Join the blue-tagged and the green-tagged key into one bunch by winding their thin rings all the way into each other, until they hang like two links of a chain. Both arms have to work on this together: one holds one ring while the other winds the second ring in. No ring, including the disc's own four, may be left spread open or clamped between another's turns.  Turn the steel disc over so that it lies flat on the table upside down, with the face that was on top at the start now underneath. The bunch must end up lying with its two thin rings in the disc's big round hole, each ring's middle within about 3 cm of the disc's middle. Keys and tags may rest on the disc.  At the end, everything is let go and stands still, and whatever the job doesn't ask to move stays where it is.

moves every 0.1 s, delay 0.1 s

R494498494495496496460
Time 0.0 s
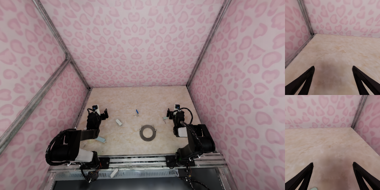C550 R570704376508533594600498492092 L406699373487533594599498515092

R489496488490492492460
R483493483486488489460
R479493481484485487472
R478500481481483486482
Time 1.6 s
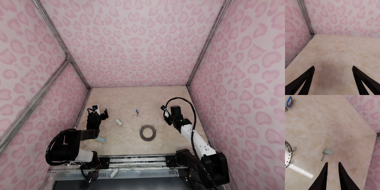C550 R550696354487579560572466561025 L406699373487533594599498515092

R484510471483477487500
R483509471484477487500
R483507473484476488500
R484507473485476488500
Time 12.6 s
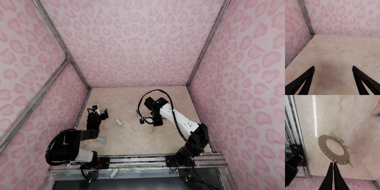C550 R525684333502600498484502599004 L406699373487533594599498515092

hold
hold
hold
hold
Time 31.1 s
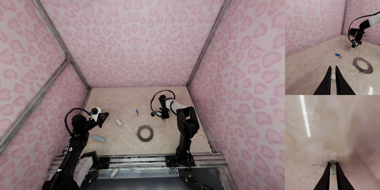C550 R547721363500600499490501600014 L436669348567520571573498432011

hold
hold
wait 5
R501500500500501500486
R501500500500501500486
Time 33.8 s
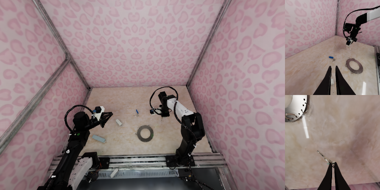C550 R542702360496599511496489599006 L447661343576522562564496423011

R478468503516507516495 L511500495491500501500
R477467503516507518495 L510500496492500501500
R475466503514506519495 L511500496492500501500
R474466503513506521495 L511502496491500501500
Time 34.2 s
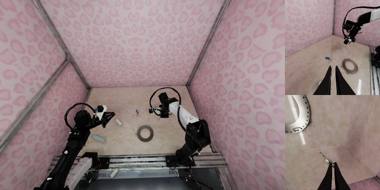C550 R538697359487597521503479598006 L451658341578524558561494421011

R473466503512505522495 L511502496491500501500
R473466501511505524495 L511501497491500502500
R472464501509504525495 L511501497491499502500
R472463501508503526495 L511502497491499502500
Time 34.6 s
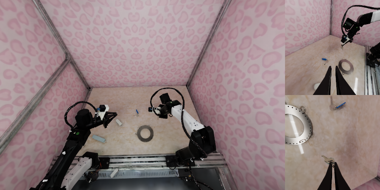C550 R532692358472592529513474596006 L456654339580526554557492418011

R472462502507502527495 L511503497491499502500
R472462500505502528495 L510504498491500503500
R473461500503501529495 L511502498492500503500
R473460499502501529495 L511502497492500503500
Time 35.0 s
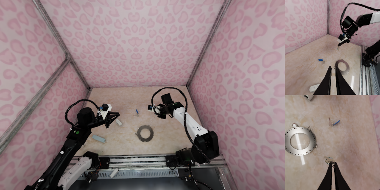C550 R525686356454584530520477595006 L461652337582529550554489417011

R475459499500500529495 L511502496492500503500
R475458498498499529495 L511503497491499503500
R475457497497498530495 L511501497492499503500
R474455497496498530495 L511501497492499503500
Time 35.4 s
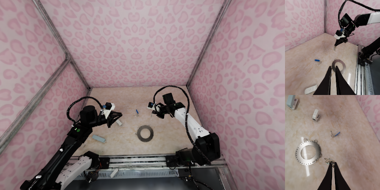C550 R519681355437573526526489596006 L466650335584532545551486415011

R474454497494496530495 L511502498493498503500
R475454497492496529495 L511502498495497503500
R478456499496496523495 L518509507496496502500
R480458500500497516495 L526516516496496502500
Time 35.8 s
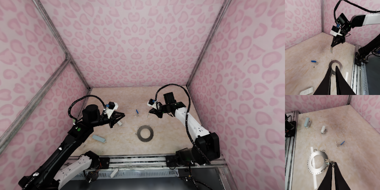C550 R512674353422560517526507596006 L472648332584534541549484414011

R482460500503498511495 L532521525497495502500
R487465501504498508495 L522516523498494501500
R490471502505498507495 L522514523500494501500
R495476502505499506495 L524509522503494499500
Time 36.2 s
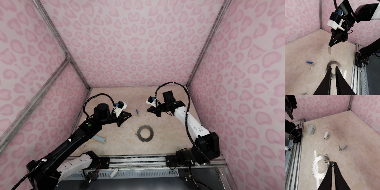C550 R509670353419557516526509596006 L481654337583538540550481415011

R495479502505499506495 L534513524502496499500
R495479502505498506495 L524512521501496500500
R495479502506498505495 L521508522502495499500
R496480501505498505495 L520501520503495498500
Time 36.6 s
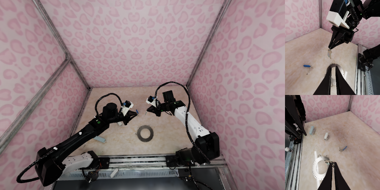C550 R509668353418555516526510596006 L489660342583540540550481416011

R497484501505499504495 L524501519503496498500
R499489500503499502495 L521505518502496499500
R500494499 L515504515502496499500
R501497500 L512502513502496499500
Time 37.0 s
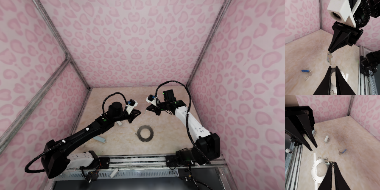C550 R508664353416552517524507597006 L496662346583539541550481416011

R501500499 L510501512502496499500
L510502511502497500500
L509504510501497500500
L509504509501497500500
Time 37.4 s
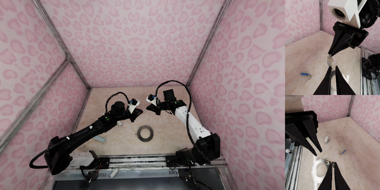C550 R508664353416552517524507597006 L499662348583537542550482416011

L509505509500497500500
L508504509500497500500
L505503508500497500500
L503503506501497500500
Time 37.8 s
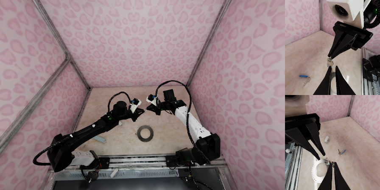C550 R508664353416552517524507597006 L501662349583537541550482416011

L502503505
L501503505
L501504505
L501505505
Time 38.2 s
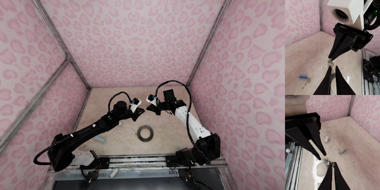C550 R508664353416552517524507597005 L502662349583536542550482416011

L501505504
L500504502
L500502501
hold
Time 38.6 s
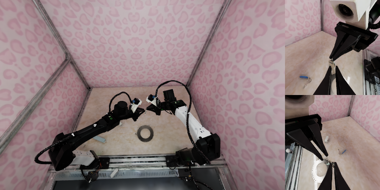C550 R508664353416552517524507597005 L502663350582537544552483416011

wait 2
L500502499
L500502499
L500502499
L499502499
L499502500
L499502500
L501500502497503506500
L503498505496507511500
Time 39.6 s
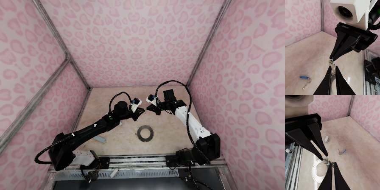C550 R508664353416552517524507597005 L502663350582537544552482417011

L505495507494510515500
L504495504494512517500
L500505500494510515500
L498513496494507511500
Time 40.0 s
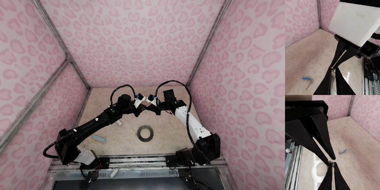C550 R508664353416552517524507597005 L506658354580549535547486413011

L497517494495505508500
L498512497497503505500
L499505498499503502500
L500503498499503502500
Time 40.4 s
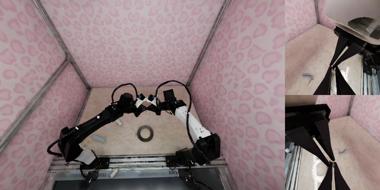C550 R508665353417553517525507597005 L506661353578553533547485413011

L500503498499503502500
L500502498499503502500
L500503498499503502500
L499503498499503502500
L499503498499502501500
L499503498
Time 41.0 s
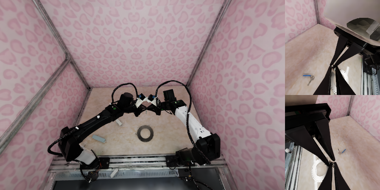C550 R508665353417553517525507597005 L506661353578553532546485412011

L500503498
L500503498
L500503498
L500502498
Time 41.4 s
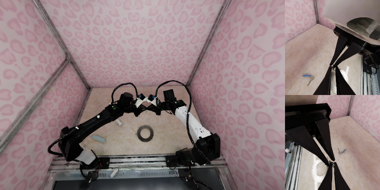C550 R508665353417553517525507597005 L506661353579553532545485412011

L499502499
L499503499
L500503500
L500503500499500501489
L500503500499500501489
L500503500
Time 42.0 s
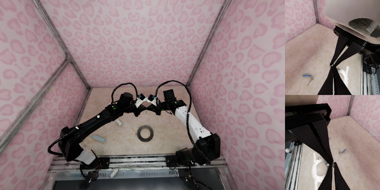C550 R508665353417553517525507597005 L506661353579553531545485412002

L500503500
L500503500
L500503501
L500503501
L499503501
L499503501
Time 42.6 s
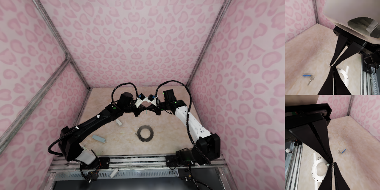C550 R508665353417553517525507597005 L506661353579553531545485412002

L499503501
L500503500
L500503500
L499503501
L499503501
L499503501
L500503500
L500503500
L500503500
R500499501501500501514 L499503500
R500499501501500501505 L499503501
L499503500
L500501499
R505497499
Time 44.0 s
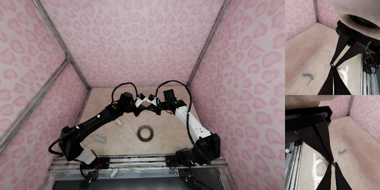C550 R508664353417552518525507597009 L505662354578554531546484413002

R510494498
R521488494
R530482490 L501498498
R526486490 L501493499503501498499
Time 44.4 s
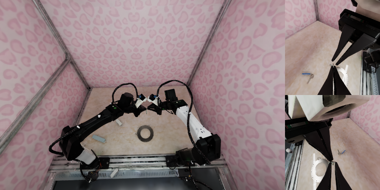C550 R512660354414548518523504597009 L505667353576558529546482413002

R518498489495501496500 L502483502505501496499
R509511490492501495500 L502482503506500496499
R507515492491501495500 L502481503505500495499
R507514495491502495500 L501482503505500496499
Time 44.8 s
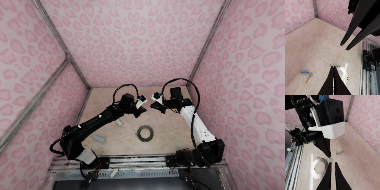C550 R515656353414547519522501598009 L505667353576558529546483413002

R506514496492502495500 L501484502504500496499
R506513497493503496500 L500486501503500497499
R505512499494502496500 L500489501502500498499
R504511500495502497500 L500494501
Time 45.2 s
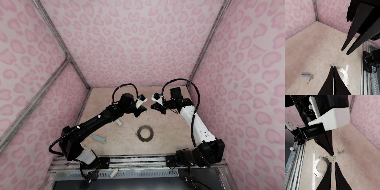C550 R515657351415549517522504597009 L505664353578555531545485412002

R503508501497502497500 L501497501
R502504502 L500498501
R501501502
hold
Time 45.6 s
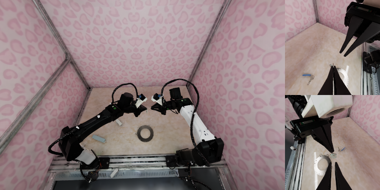C550 R516659351416552517523507597009 L506662353578554531545485412002

L501502499
L500503499
L500502499
L500503499
L500503499
L500503500
L500503500
R508509503494504501500 L496497499502503499499
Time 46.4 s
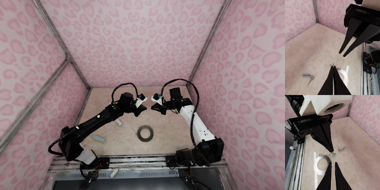C550 R516659351416552517524506597009 L506662353578554531545485412002

R516520507487509501500 L493492499505505498499
R514531510482513502500 L489486498508507497499
R507538510478514502500 L486482499510507496499
R494539511478514502500 L485481497511508496499
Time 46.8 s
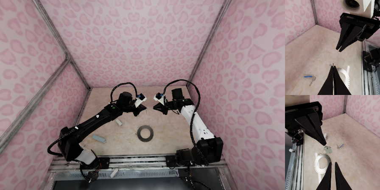C550 R521666354418554520535520592009 L504658354581551530541490409002

R486536515479516502500 L486484496511509496499
R478536517479517502500 L488487497511509496499
R474536518480518502500 L488488497511509496499
R473536521480519502500 L488487497511509496499
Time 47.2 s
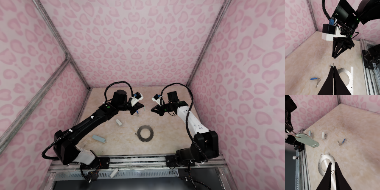C550 R515677356420558519547539579009 L500653354585544529533498406002

R474535522481520502500 L487485496511509496499
R474534522481520502500 L487484496512509495499
R474534522481521502500 L488485496512509495499
R474535521482521502500 L488485496511509495499
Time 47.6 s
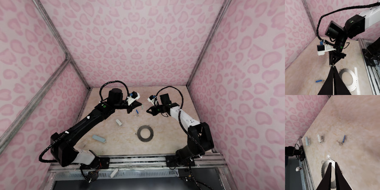C550 R506688361423561520559555560009 L496647354589538527526507404002

R475536520482521502500 L488486496511508495499
R483526515488516502500 L492491496508506496499
R487524513489515502500 L492491495508506496499
R490523511490514502500 L493492496507506497499
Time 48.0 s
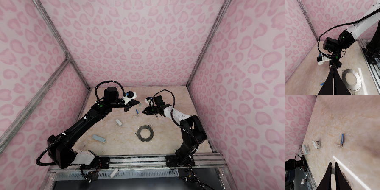C550 R500697365426564522567564539009 L494642353592532525521515403002

R489525509490513501500 L491493497507505497499
R492521505493509500500 L493496498505503498499
R495518503496505500500 L494496497503502498499
R497516503 L495496497
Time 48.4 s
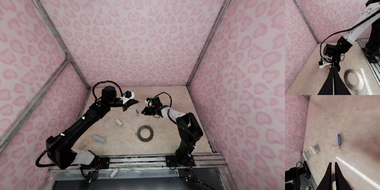C550 R497703366428565523569567526009 L492640353593529523518520404002

R497518502 L494497498
R498519501 L494497499
R498517501 L494497499
R497515501 L494496498
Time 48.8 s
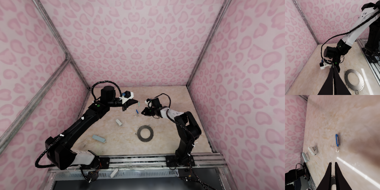C550 R497707367428565523569568525009 L491639353593528523518521404002

R497515500 L494495498
R498515500 L494494498
R498513499 L495495498
R498510499 L495496498
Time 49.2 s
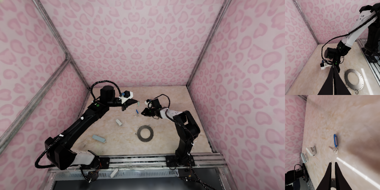C550 R497709367428565524569568525009 L491639353593528523518520404002

R498508499 L496497498
R498507499 L496497498
R498507498 L497497498
R499507498 L497497499
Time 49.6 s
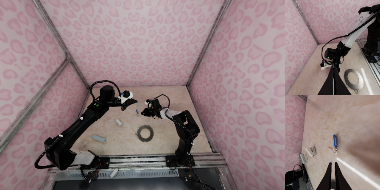C550 R497710368428565524569568525009 L490638353593528523518520404002

R499505498 L498498499
hold
hold
hold
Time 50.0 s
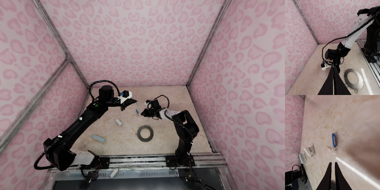C550 R496711367428565524570567525009 L489638352593528523518520404002

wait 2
R496505503
R493508507
R491510509500499500500
R491505510
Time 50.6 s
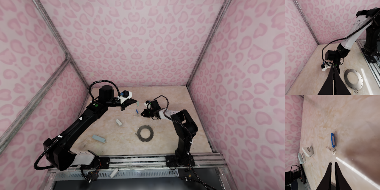C550 R495716367429567522570567524009 L489638352593528523518520404002

R491498513503499501500
R491495513504500502500
R491496512504500502500
R491498510503500501500
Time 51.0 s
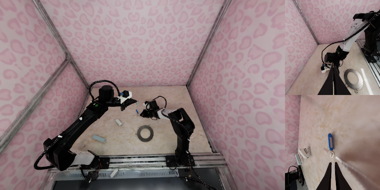C550 R494717368429567522570567525009 L489638352593528523518520404002

R491498510
R492497511
R494494510
R496493509
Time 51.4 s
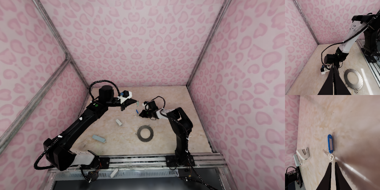C550 R492719369429567522570566526009 L489638352593528523518520404002

R497492508
R497492508
R497492507
R497492507
R497494506
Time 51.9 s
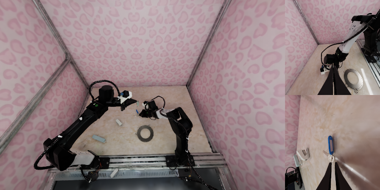C550 R491718370429566523570566527009 L489638352593528523518520404002

R498497504
R499499501
hold
hold
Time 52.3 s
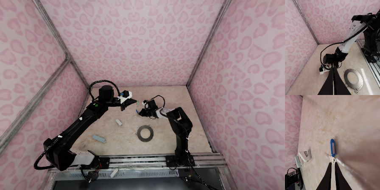C550 R491717371428566523570567527009 L489638352593528523518520404002

hold
R499503500
R497506500500502500500
R496508501
R496505501
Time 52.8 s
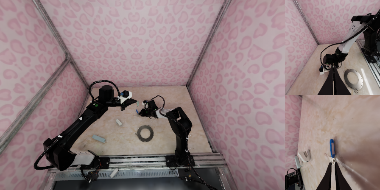C550 R490718371428566524570567526009 L489638352593528523518520404002

R497506501
R497506502
R497505501
R498502501
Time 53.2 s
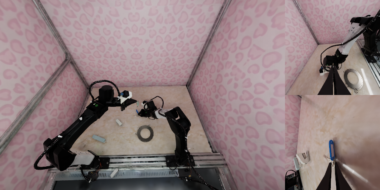C550 R489721371429566524570567525009 L489638352593528523518520404002

R499499502
R500498502
R500498502
R500498502
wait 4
R500500500500501500492
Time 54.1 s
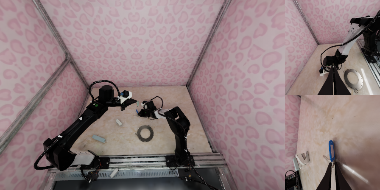C550 R489720372429566524570567525009 L489638352593528523518520404002

R500500500500501500492
hold
hold
hold
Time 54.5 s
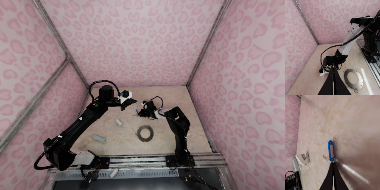C550 R488720372429566525570567525002 L489638352593528523518520404002

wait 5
R502486498 L502501501
R504472498 L504501501
R506458497 L505502501
R505444499 L506502502
R505438501 L506502503
R505453500 L506502503500500501499
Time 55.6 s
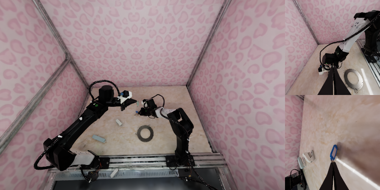C550 R489708372429565526570567525002 L490637352593527523518521404002

R510465489503502502499 L508504504
R515473480507505504499 L509506504
R519471474511508506499 L511510504498500502499
R516463478516511508499 L511512505498499503499
